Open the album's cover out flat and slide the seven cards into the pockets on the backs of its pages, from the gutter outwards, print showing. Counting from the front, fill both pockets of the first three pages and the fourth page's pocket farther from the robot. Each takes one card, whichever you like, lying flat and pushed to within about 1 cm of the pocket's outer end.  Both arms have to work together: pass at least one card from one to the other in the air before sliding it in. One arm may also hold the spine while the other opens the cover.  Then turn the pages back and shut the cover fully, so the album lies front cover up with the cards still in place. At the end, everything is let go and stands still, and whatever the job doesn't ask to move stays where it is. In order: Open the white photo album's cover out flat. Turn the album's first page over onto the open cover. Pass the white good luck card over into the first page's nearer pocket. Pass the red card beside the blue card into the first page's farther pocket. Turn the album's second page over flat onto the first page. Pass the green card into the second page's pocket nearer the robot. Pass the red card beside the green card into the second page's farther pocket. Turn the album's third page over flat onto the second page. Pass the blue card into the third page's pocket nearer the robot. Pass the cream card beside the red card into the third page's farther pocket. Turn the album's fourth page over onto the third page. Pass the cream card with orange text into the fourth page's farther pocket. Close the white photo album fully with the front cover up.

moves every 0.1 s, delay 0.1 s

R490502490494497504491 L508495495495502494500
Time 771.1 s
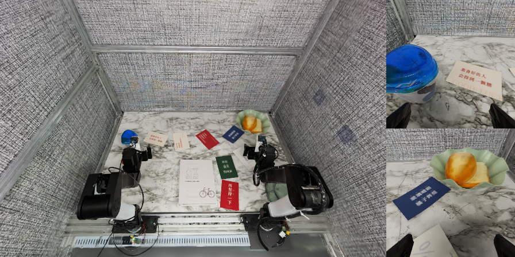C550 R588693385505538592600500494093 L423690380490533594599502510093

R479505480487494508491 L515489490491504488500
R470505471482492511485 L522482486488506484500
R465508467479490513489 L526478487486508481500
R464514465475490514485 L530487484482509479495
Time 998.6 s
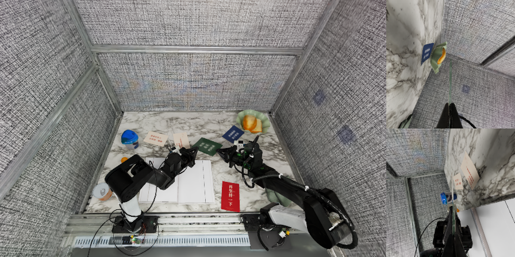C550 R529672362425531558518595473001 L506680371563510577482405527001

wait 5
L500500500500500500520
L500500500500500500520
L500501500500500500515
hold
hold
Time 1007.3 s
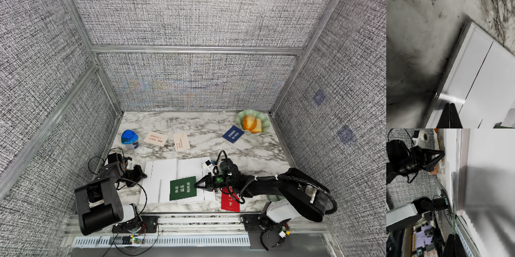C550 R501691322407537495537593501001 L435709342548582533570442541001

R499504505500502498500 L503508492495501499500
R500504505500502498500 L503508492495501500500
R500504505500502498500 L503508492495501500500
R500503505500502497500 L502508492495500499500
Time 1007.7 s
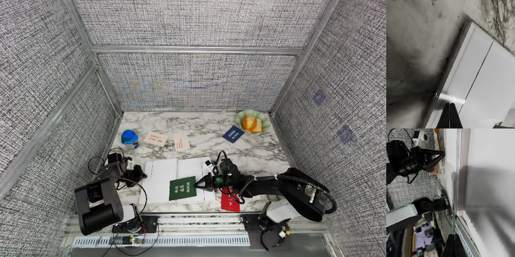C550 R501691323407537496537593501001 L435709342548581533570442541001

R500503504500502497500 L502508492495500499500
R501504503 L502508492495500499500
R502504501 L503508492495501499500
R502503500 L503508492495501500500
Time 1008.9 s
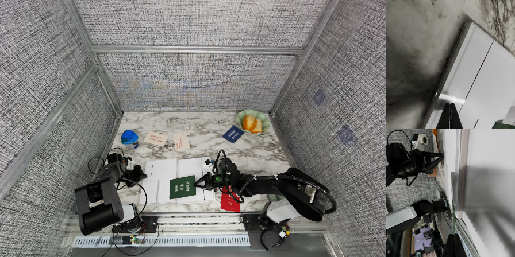C550 R500691324408538497538592501001 L435709342548581533570442541001

R501503500 L502508492495501500500
R501503500 L502508492495500500500
R501502500 L502508492495500500500
R500498499499501500518 L502508492495500500500
R498493499499501500518 L501508492495500500500
R494489498500500494531 L501508492495500500500
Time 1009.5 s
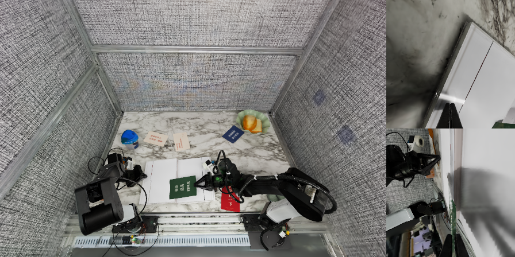C550 R502694324410544500544590498017 L435709342548581533570442541001

R488480497502497491519 L502508492495500500500
R485480498504496487511 L502508492495500500500
R488488499504496484500 L502508492495500500500
R494501497502496481500 L502508492495500500500
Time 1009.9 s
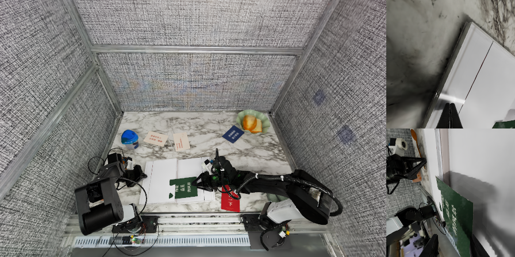C550 R500693324420559500559580499036 L435709342548581533570442541001

R496506496500497479500 L502508492495500500500
R495507497500497479500 L502508492495500500500
R494506497500497479500 L501508492495500500500
R493502499500498480500 L501508492495500500500
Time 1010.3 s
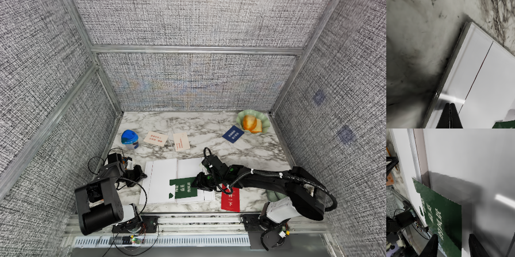C550 R501697324437577500577563500036 L435709342548581533570442541001

R494500499500499479500 L502508492495500500500
R495499498499500483500 L502508492495500500500
R496499498499500488500 L502508492495500500500
R495498498499500495500 L502508492495500500500
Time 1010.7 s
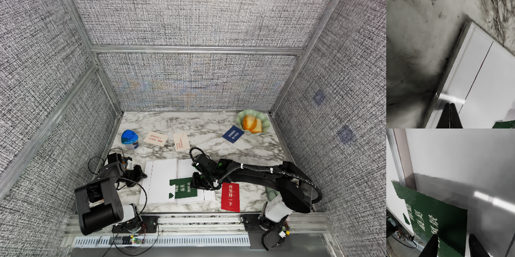C550 R501698324458591500591542502036 L435709342548581533570442541001

R491497498 L502508492495500500500
R483498497 L502508492494500500500
R475498497498500503500 L501508492495500500500
R467500497498500504500 L501508492495500500500
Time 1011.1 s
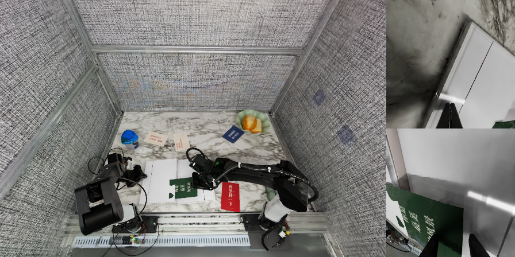C550 R501699324463593501593537503036 L435709342548581533570442541001

R461500496497501506500 L501508492495500500500
R457500496497501506500 L502508492495500500500
R455500496497502507500 L502508492495500500500
R454500496497502507500 L502508492495500500500
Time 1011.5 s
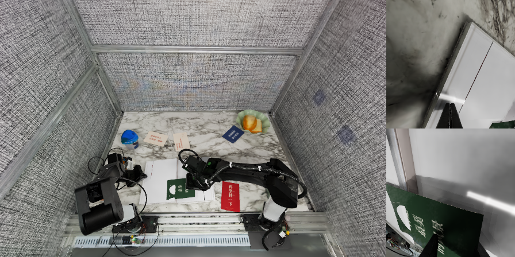C550 R494700324465594500594535504036 L435709342548581533570442541001

R457499496497502507500 L502508492495500500500
R462498496497502508500 L502508492494500500500
R466497496497502508500 L502508492494500500500
R469496496497502508500 L501508492495500500500
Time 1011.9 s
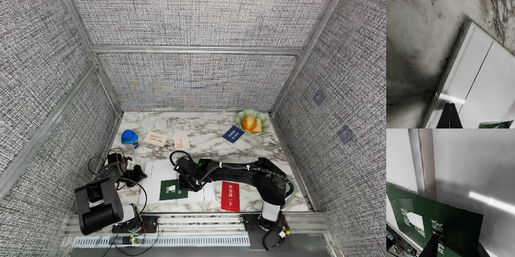C550 R486702323465594500594535505036 L435709342548581533570442541001

R469496497497502508500 L501508492495500500500
R470496496497502508500 L501508492494500500500
R472495497497502508500 L502508492494500500500
R473495496497502507500 L502508492495500500500
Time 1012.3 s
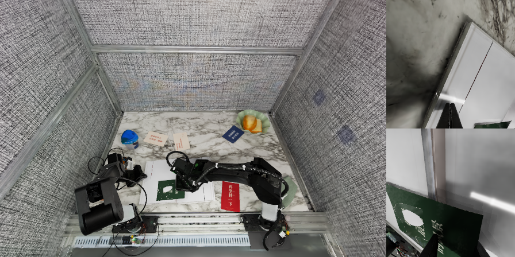C550 R482702323465594500594535504036 L435709342548581533570442541001

R472495496497501507500 L501508492495500500500
R473495496497501508500 L501508492494500500500
R476495496497501508500 L502508492495500500500
R479494497497502508500 L502508492495500500500
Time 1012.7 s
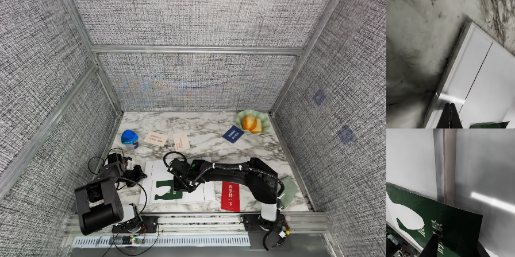C550 R480703323465594500594534504036 L435709342548581533570442541001

R479494497497501508500 L502508492495500500500
R479494497497501508500 L502508492494500500500
R479494497497501508500 L502508492494500500500
R481494497498501508500 L501508492495500500500
R484494497498500507500 L501508492495500500500
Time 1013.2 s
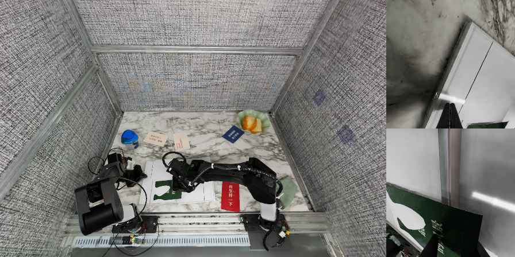C550 R478703322464593500593536503036 L435709342548581533570442541001

R488493498499500506500 L501508492494500500500
R492494500500500504500 L502508492494500500500
R495495501 L502508492494500500500
R498497501 L501508492495500500500
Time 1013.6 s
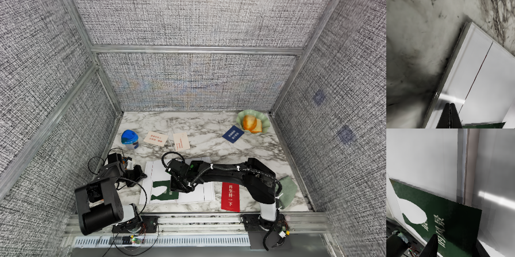C550 R475702322460592499592540501036 L435709342548581533570442541001

R499498501 L501508492495500500500
L501508492494500500500
L502508492495500500500
R500497501 L502508492495500500500
R500494501 L502508492494500500500
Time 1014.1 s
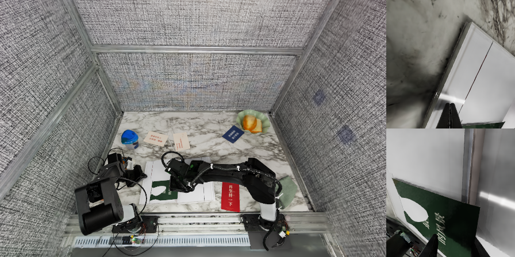C550 R475701322459591499591541502036 L435709342548581533570442541001

R499491501 L502508492494500500500
R501491500 L501508492495500500500
R501492499 L501508492495500500500
R502493499 L501508492495500500500
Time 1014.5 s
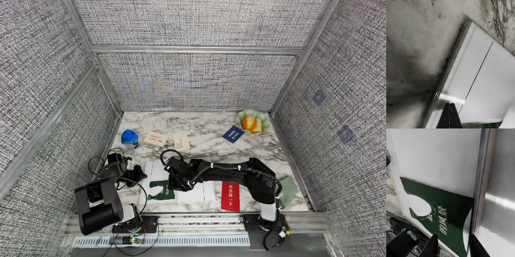C550 R472698323457590500590543502036 L435709342548581533570442541001

R500489498499500502500 L502508492494500500500
R498485498499500507500 L502508492494500500500
R497482498499500512500 L502508492495500500500
R496477499499500517500 L501508492495500500500
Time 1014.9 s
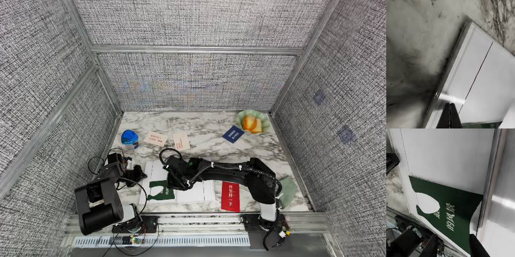C550 R471696322454589499589546502036 L435709342548581533570442541001

R497477500500500521500 L501508492495500500500
R496478502500500523500 L502508492494500500500
R500486503500501521500 L502508492494500500500
R503491506500501519500 L502508492495500500500
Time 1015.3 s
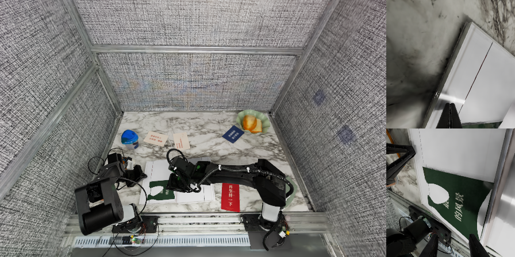C550 R471693320441581497581559502036 L435709342548581533570442541001

R506497507501501514500 L501508492495500500500
R507501506502501510500 L501508492494500500500
R506502506502501508500 L502508492495500500500
R506502505502500506500 L502508492495500500500
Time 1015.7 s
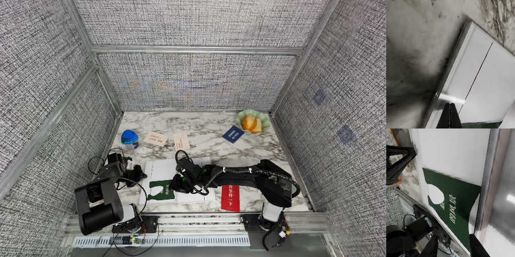C550 R473696320434575497575566501036 L435709342548581533570442541001

R505500506502501505500 L502508492494500500500
R503499506502501505500 L501508492494500500500
R503498505502500504500 L501508492495500500500
R503498505501500503500 L501508492495500500500
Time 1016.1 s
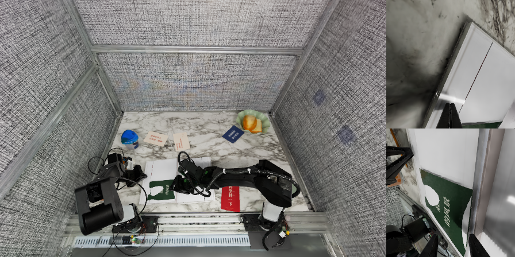C550 R474698320432574497574568501036 L435709342548581533570442541001

R501498505 L502508492494500500500
R499499504 L502508492494500500500
R497500504 L502508492495500500500
R495500504 L501508492494500500500
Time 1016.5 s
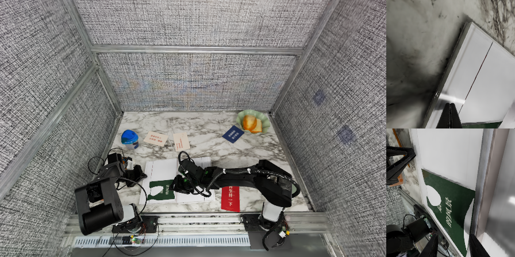C550 R474698321431573497573569502036 L435709342548581533570442541001

R493501504 L501508492494500500500
R492501505 L501508492495500500500
R494500505 L501508492495500500500
R496499505 L502508492494500500500
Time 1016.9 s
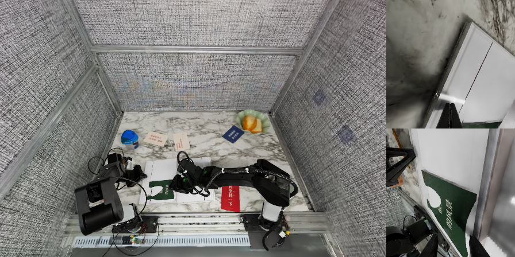C550 R473699321431573497573569501036 L435709342548581533570442541001

R496499505 L502508492494500500500
R496499504 L502508492494500500500
R496499504 L501508492494500500500
R496499505 L501508492495500500500
R496499504 L501508492494500500500
R496499504 L502508492494500500500
R496499503 L502508491494500500500
R496499503 L502508491494500500500
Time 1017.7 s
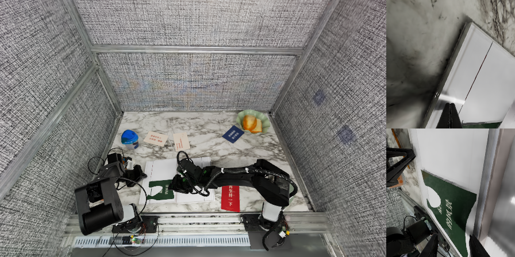C550 R472699321432573497573569501036 L435708342548581533570442541001

R497499503 L502508491494500500500
R497499503 L502508491494500500500
R497499503 L502508491494500500500
R497499503 L502508491494500500500
R497499503 L502508490494500499500
R497499503 L502508490494500499500
R497499502 L503508490494500499500
R498499502 L504508490493501499500
R498500502 L504508489493501499500
R499500502 L503508489493500499500
R499499502 L503508489493500499500
R499499502 L504508489493500499500
R499499502 L504508489493501499500
R499500502 L504508489493500499500
L504508489493500499500
R496500502501501503500 L504508489493500499500
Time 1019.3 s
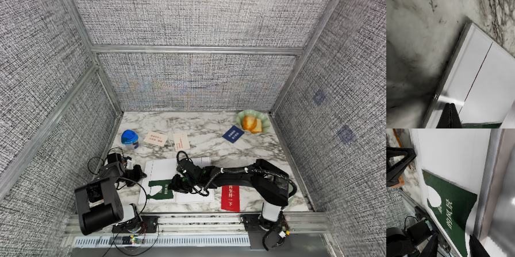C550 R472699321431572497572569501036 L434708343547581534571442540001

R493501502501502505500 L504508488493501499500
R492502502501502506500 L504508488492501499500
R494504501500502506500 L506508487492501498500
R498506499499501505500 L507508486492501498500
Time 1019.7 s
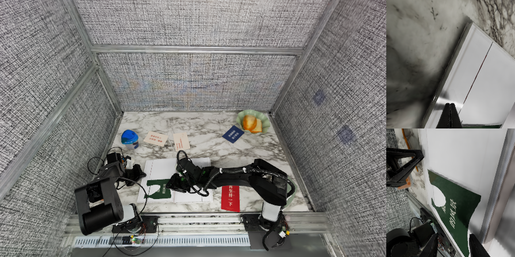C550 R468697323426567499567574502036 L434708343546581536571442540001

R504508496498501503500 L507508486492501498500
R505508494497501503500 L507508486492501498500
R505509494496500502500 L507508486492501498500
R504510494496500500500 L507508486492501497500
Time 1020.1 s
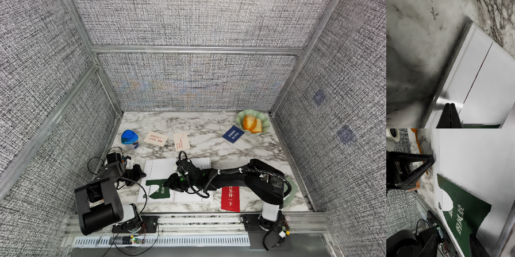C550 R465698324420560502560580503036 L434708343546581536571442540001

R504510493496500498500 L507508486492501498500
R506510492496500496500 L507508486492501498500
R507510492496500495500 L507508486492501498500
R508510492496499495500 L507508486492501498500
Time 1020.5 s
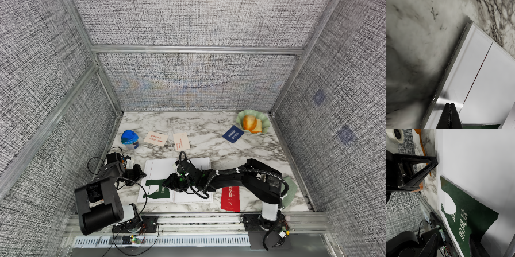C550 R464698325418558502558582502036 L434708343546581536571442540001

R508510491496499495500 L507508486492501498500
R512504491496499495500 L507508486492501498500
R515498491496499494500 L507508486492501497500
R514490491496499494500 L507508486492501498500
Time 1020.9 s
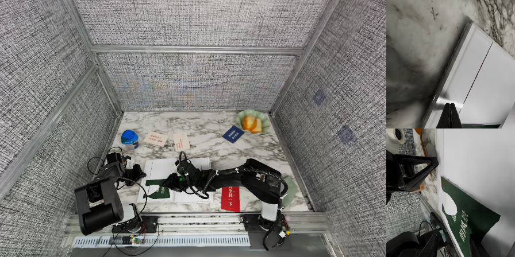C550 R463698325418557502557582503036 L434708343546581536571442540001

R512483491496499494500 L507508486492501498500
R511483491496499495500 L507508486492501498500
R509486492497499496500 L507508486492501498500
R511492491497499496500 L507508486492501498500
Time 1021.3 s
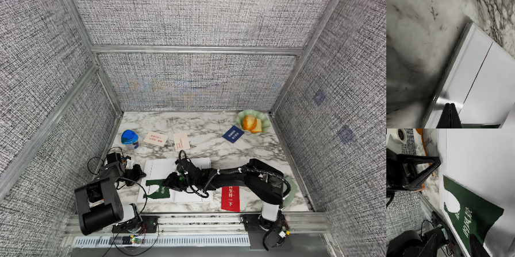C550 R464695325419558502558581502036 L434708343546581536571442540001

R511496491496499495500 L507508486492501498500
R511495492496499496500 L507508486492501498500
R510494492497499496500 L507508486492501498500
R509494493497499497500 L507508486492501498500
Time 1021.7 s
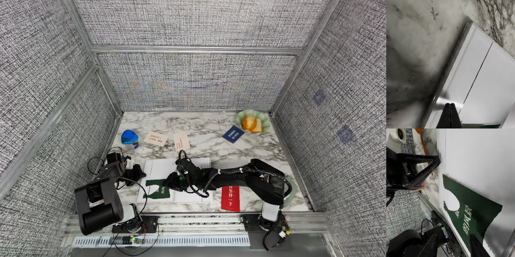C550 R464695324420559501559580502036 L434708343546581536571442540001

R507498494497500497500 L507508486492501498500
R505504495498500497500 L507508486492501498500
R504507497498500497500 L507508486492501498500
R502505498 L507508486492501498500
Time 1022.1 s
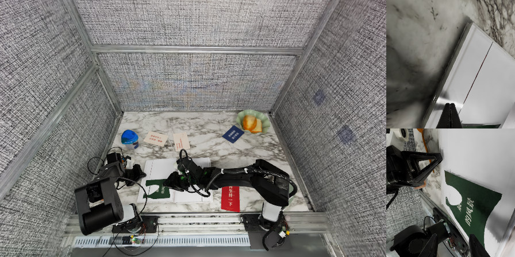C550 R466692323420560500560580500036 L434708343546581536571442540001

R501504498 L507508486492501498500
R500502499 L507508486492501498500
L507508486492501498500
L507508486492501497500
L507508486492501497500
L507508486492501498500
L506508486492501498500
L506509486492501498500
L507508486492501498500
R506492500500500498500 L503494493496500499500
R513483500500501497500 L499481500500500500500
R521479500500501494500 L500466500
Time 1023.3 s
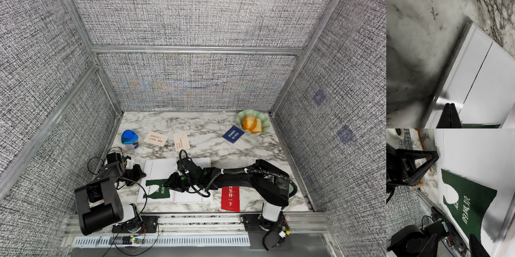C550 R467693322422562499562578499036 L433708343545582535572443540001

R525475501500501494500 L500454502
R522482502500501494500 L502458500
R529491501500501490506 L504461496497501498500
R537496503500502487506 L507464491495501497500
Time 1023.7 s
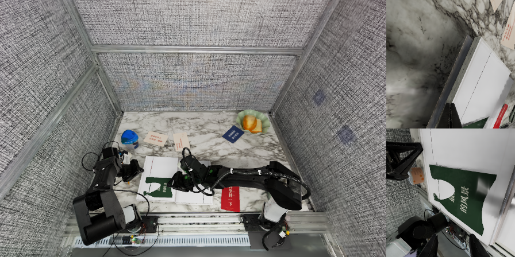C550 R473687320424565498565576498037 L432697345543582538573443539001

R541496505500503486507 L521471497497503494506
R541496505501503487500 L535478502499504492506
R540500504501502486500 L547487504499505490506
R540504503500502486500 L550489508500504488506
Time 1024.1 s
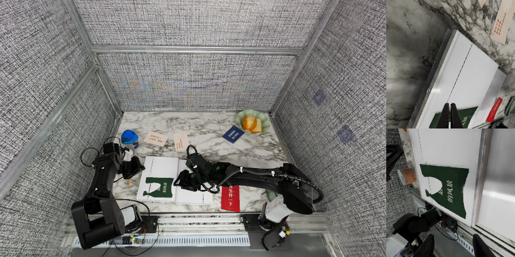C550 R482684320431572499572569497044 L437691345546582535574443536003

R541505503500502486500 L549490511501502488506
R541504502500502486500 L548490512501502487500
R542505501500502486507 L549489514502502487500
R543507501500502485507 L549488515502502487500
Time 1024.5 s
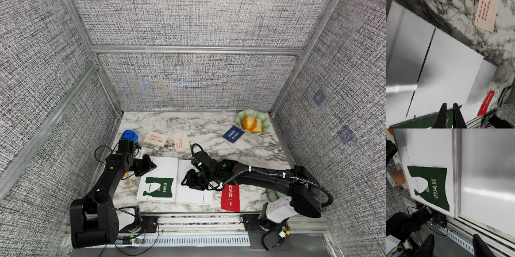C550 R491683320438579500578562495046 L451690347554578532572438531008

R543508501500502485500 L549490514501502487500
R544510500500502485500 L549491515500502487506
R545511499499502485500 L549491515500502487506
R545511499499502485500 L549491515501503487500
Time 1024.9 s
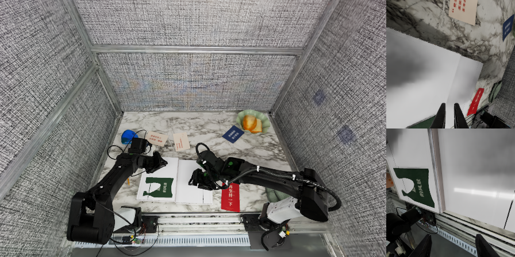C550 R501683321446584501584554493050 L465689351561573531568432526012

R544512499499502485505 L550490515501503487500
R544513498499502485505 L550489515502504487500
R544513497499502485500 L550488515502504487500
R544513498499502485500 L551486516502504487508
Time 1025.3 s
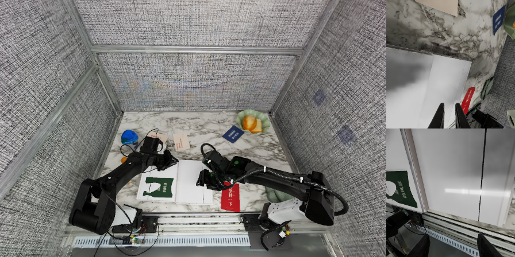C550 R512685320456590501589544491055 L481690355569567528563426523013

R544513498499501485500 L552483518503504486508
R544513498499501485500 L553480519504505486500
R544514497499501484500 L554477520505505486500
R544514496498501484500 L555476520505506486500
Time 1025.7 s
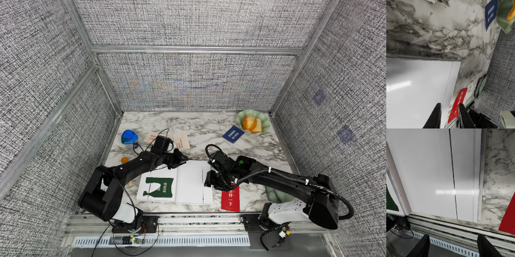C550 R520688320464593502593536489055 L493691357574562525559422521021

R544514496498501485500 L555477519505506486500
R544516495498502484505 L554479518505506486507
R544518495498502484505 L554480516504507486507
R539517495498501485500 L548481514504506486500
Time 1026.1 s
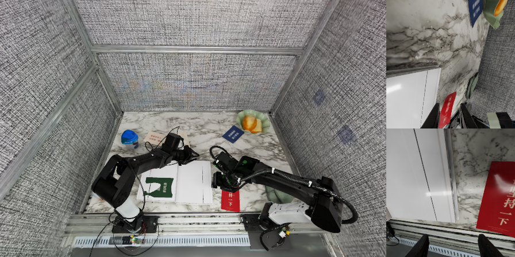C550 R530691320474596502596526487058 L507690362580555524553417515025

R539521495498501484500 L541487511503505488500
R537522495499501485500 L532493508503504490500
R535521495499501485500 L527496506502504492500
R527514497499501489500 L521493505502504493500
